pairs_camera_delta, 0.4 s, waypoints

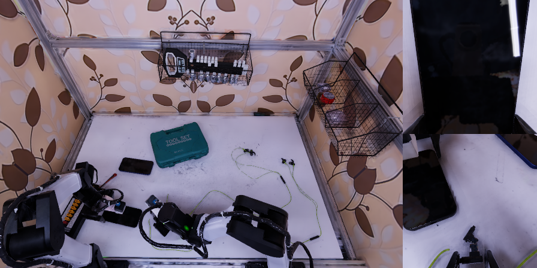R -171 301 856, -67 -2 74, 58 -63 51, 18. L -372 303 885, 17 66 73, -21 75 -62, 71. Camera 890, 0 -64 -77

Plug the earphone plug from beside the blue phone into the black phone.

R: position x=-21 y=+15 z=-16 rotation rx=+2.4 ry=-17.3 rz=-12.5 grip=-18 | L: position x=+0 y=+0 z=+0 grip=-40
